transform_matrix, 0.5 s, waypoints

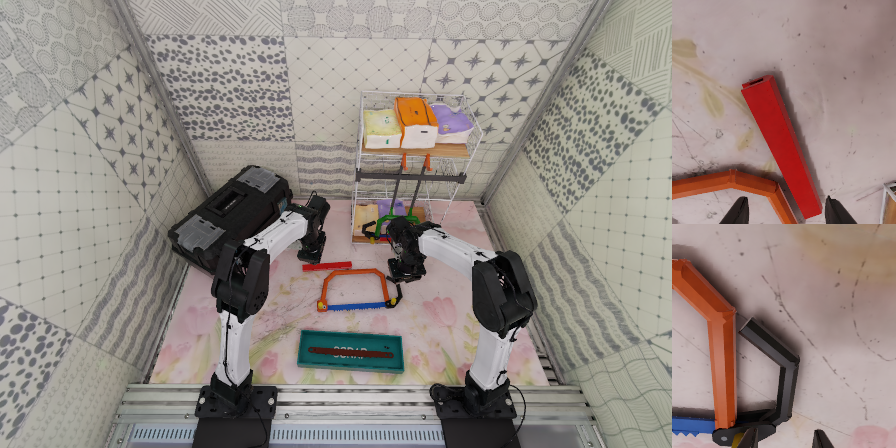R 327 -156 65, 2 0 -100, 14 -99 0, 31. L 402 121 86, 14 -9 -99, 96 -22 16, 44. Camera -119 62 894, 63 -1 -78, 0 -100 1
right matrix: 0.990 0.143 0.015 0.327 0.143 -0.990 0.001 -0.156 0.015 0.001 -1.000 0.065; gripper: 0.031
left matrix: 0.228 0.963 0.141 0.402 0.972 -0.217 -0.088 0.121 -0.055 0.158 -0.986 0.086; gripper: 0.044

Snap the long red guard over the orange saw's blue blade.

right matrix: 0.989 0.145 0.015 0.327 0.145 -0.989 0.001 -0.156 0.015 0.001 -1.000 0.065; gripper: 0.032
left matrix: -0.084 0.996 0.020 0.407 0.982 0.086 -0.167 0.131 -0.168 0.005 -0.986 0.076
